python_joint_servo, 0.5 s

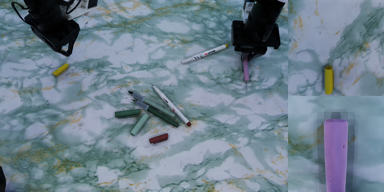R joints 15 130 102 -63 0 14, 420 -192 17, -1 0 -100, 1 -100 0, 10. L joints -10 105 81 -60 3 27, 351 234 87, 6 -5 -100, -61 -79 0, 34. Camera -109 9 707, 49 5 -87, 10 -100 0
right.servo_j([0.266, 2.274, 1.785, -1.091, -0.003, 0.242])
right.gripper.move(0.010)
left.servo_j([-0.168, 1.838, 1.412, -1.056, 0.047, 0.473])
left.gripper.move(0.034)

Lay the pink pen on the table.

right.gripper.move(0.000)
left.servo_j([-0.153, 1.860, 1.420, -1.113, 0.005, 0.519])
left.gripper.move(0.035)
